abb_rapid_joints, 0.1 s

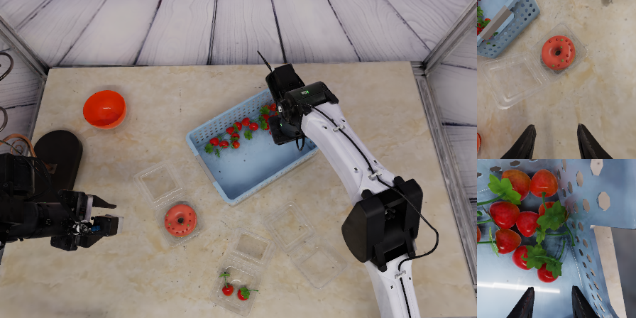R joints 23 147 135 -67 8 6, 513 -135 46, 25 -8 -97, 23 -96 14, 34. L joints 11 86 64 -64 32 110, 277 267 142, 17 -52 -84, -96 10 -26, 41. Camera 156 7 761, 37 -1 -93, -2 -100 0
T_ROB_R: MoveAbsJ [22.7,146.6,134.6,-67.3,8.2,6.1], vmax, fine, tool0;
T_ROB_R: g_MoveTo 34.3;
T_ROB_L: MoveAbsJ [10.9,86.0,64.2,-64.4,32.5,109.8], vmax, fine, tool0;
T_ROB_L: g_MoveTo 41.5;

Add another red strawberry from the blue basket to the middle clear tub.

T_ROB_R: MoveAbsJ [22.6,146.0,131.1,-62.3,6.7,3.6], vmax, fine, tool0;
T_ROB_R: g_MoveTo 35.3;
T_ROB_L: g_MoveTo 41.1;
